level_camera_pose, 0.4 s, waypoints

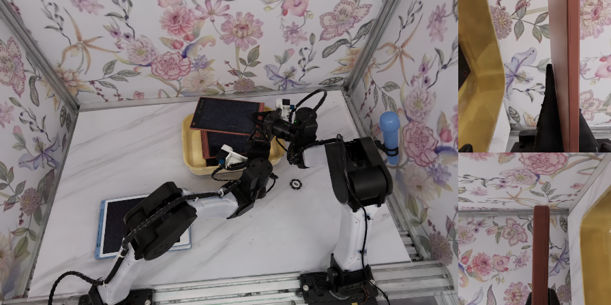R 57 676 585, -84 3 54, 2 100 -3, 5. L 68 693 500, 6 7 100, 7 -100 6, 83. Camera 847, -2 84 55, 100 2 0
R514669396416503554502600497005 L517673375506507600507400506083

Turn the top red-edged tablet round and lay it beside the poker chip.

R515669397418503557501600496000 L512667381499502600502400502085
